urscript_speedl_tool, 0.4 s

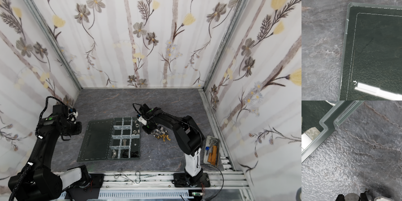R -15 839 427, -12 99 10, 66 0 75, 15. L -441 725 366, -5 95 32, 99 0 16, 20. Camera 887, 0 77 64, 100 0 0

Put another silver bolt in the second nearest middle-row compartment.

speedl(in_tool([0.054, -0.091, -0.079, -0.19, -0.05, 0.57]), a=5) # right
rq_move(255) # right
speedl(in_tool([0.000, 0.000, 0.000, 0.00, 0.00, 0.00]), a=5) # left
rq_move(201) # left
